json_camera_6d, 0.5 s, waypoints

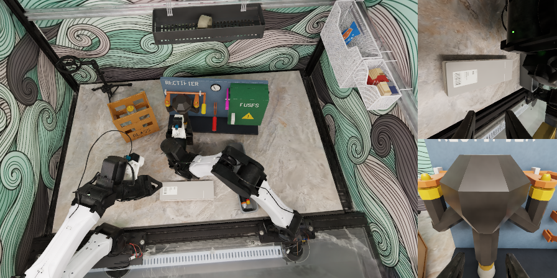R -106 -69 1017, 6 -84 54, 100 6 -3, 43. L -184 164 873, 62 8 78, 76 -33 -56, 34. Camera 992, -1 -46 -89
{"right": {"position": [-0.106, -0.069, 1.017], "rotation": [0.008, -0.539, -0.842, 0.998, 0.057, -0.027], "gripper": 0.043}, "left": {"position": [-0.184, 0.164, 0.873], "rotation": [-0.211, -0.942, 0.262, 0.758, -0.327, -0.564], "gripper": 0.034}}

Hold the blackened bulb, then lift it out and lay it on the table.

{"right": {"position": [-0.104, -0.088, 1.035], "rotation": [-0.007, -0.544, -0.839, 0.998, 0.042, -0.036], "gripper": 0.043}, "left": {"position": [-0.137, 0.091, 0.803], "rotation": [-0.215, -0.962, 0.168, 0.786, -0.273, -0.554], "gripper": 0.034}}
